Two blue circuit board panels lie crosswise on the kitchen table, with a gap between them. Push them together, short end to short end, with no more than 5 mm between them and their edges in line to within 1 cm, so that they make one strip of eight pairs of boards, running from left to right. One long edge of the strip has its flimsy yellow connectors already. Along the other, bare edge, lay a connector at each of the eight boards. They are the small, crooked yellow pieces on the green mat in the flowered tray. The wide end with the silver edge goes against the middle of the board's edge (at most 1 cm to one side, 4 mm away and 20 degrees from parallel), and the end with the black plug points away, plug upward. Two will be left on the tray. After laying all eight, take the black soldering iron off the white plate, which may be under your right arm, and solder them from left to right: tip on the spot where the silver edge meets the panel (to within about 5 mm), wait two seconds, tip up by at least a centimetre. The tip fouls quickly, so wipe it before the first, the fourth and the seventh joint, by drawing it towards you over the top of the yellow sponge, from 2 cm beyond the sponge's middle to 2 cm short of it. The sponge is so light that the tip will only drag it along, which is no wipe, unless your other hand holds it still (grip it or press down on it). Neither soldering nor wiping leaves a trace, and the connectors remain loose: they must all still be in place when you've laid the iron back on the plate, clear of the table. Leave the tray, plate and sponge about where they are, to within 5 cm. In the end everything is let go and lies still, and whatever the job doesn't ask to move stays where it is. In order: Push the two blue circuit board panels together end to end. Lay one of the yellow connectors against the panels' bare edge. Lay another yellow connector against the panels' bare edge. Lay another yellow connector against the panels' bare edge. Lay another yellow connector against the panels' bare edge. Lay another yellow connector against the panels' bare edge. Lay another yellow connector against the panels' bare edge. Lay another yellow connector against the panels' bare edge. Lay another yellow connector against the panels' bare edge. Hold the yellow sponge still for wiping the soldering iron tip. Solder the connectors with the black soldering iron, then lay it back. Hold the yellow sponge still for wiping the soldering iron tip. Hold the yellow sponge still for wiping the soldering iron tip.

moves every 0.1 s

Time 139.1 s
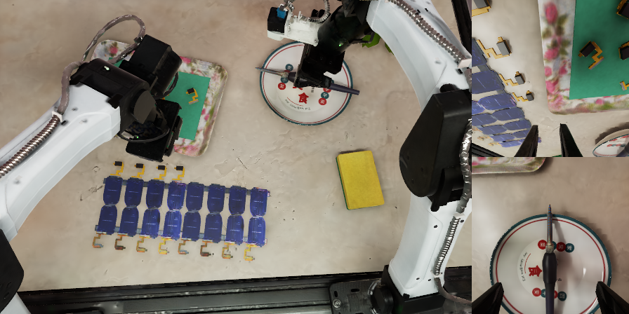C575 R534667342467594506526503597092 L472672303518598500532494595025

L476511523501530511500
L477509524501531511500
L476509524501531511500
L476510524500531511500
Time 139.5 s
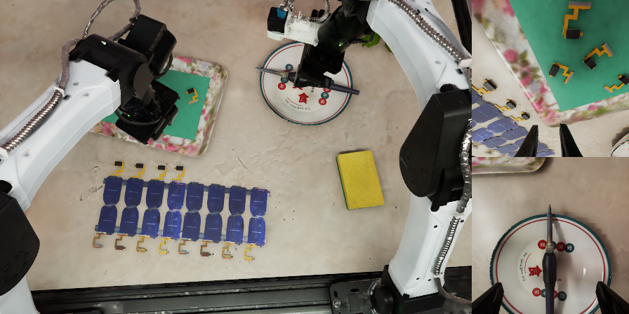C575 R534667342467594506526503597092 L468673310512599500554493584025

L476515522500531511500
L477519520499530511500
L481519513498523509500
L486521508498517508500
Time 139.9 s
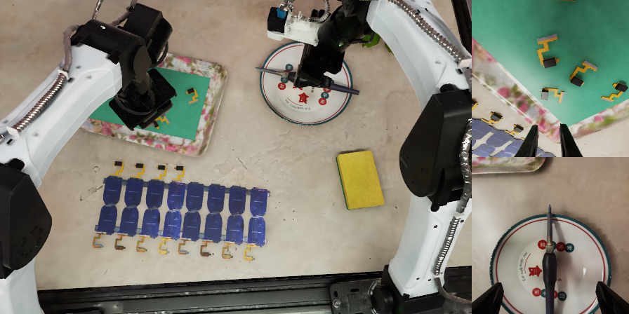C575 R534667342467594506526503597092 L463675316506600500574496567025

L489521505498512506500
L491521504499509505500
L492522504499507505500
L492523504499505505500
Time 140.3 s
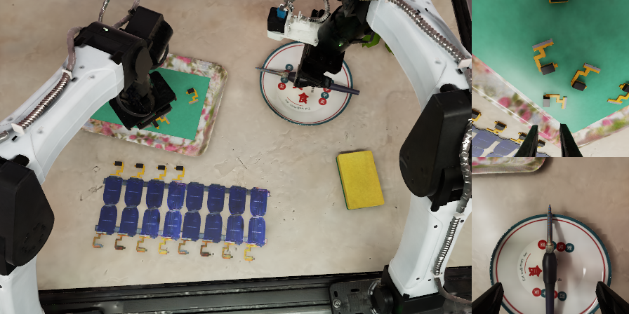C575 R534667342467594506526503597092 L462678317503600499581498559025

L492524504499503504500
L493523503498502504500
L493522502498502504500
L493521503498501503500
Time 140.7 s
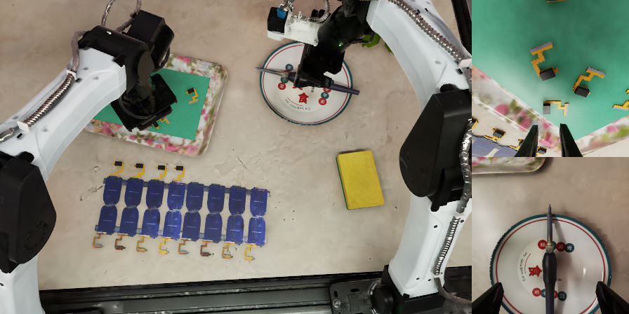C575 R534667342467594506526503597092 L462680317503600499582498558025

L493520503499501503500
L493519502499501503500
L493517502498501503500
L494515503498501503500
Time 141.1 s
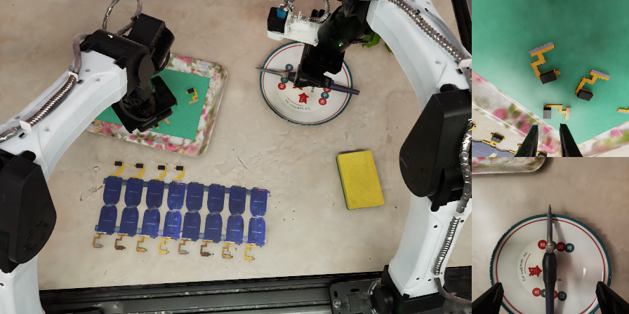C575 R534667342467594506526503597092 L462682316503600499582498557025

L494514503498501503500
L494514503499501503500
L494510504
L496504504
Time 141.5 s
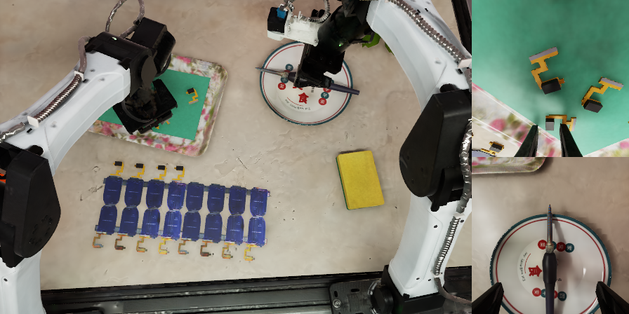C575 R534667342467594506526503597092 L461685316501600498582500557025

L497501503
hold
hold
hold
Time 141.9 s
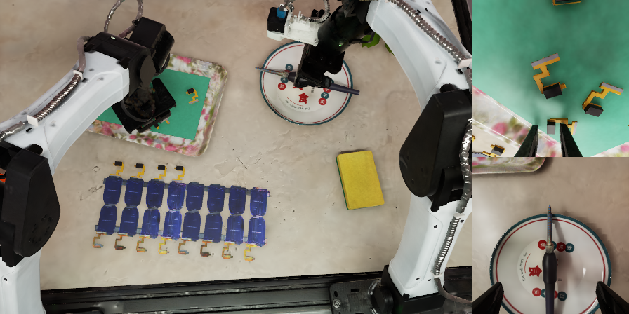C575 R534667342467594506526503597092 L460685317500600498582501557025

hold
L502500500
L504501501499501500500
L503501501
L503500500
L502499497
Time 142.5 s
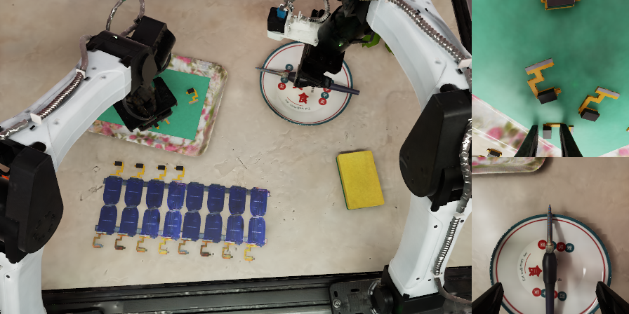C575 R534667342467594506526503597092 L461686318500600499583501556025

L502498496
L501498496
L501499496
L501499496
L502499497
L502499498
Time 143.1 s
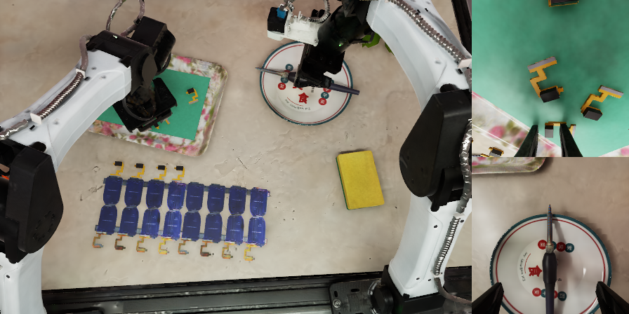C575 R534667342467594506526503597092 L460686318500600498583502556025

hold
hold
hold
hold
L501499501501500500475
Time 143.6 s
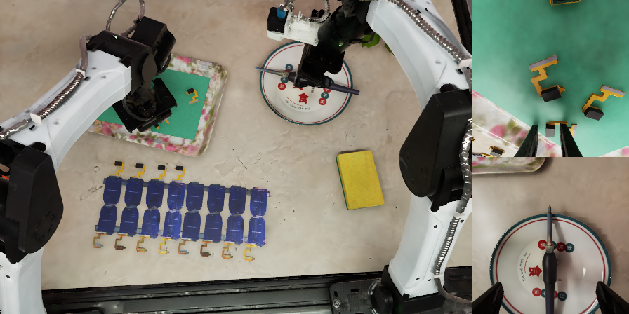C575 R534667342467594506526503597092 L460686317500600497583502556017

L501499501501500500475
L500499501501500500491
L500499501501500500494
L500499501501500500494
L500499501501500500494
L500493501
L500486501
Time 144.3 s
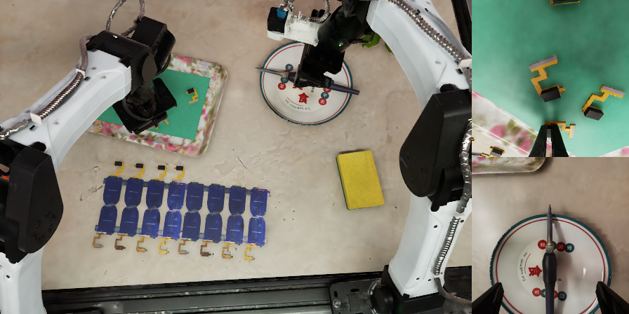C575 R534667342467594506526503597092 L460686317500600497583502556007

L501478500501505500494
L501471499500510500494
L503471495500518500494
L505474491500523500494
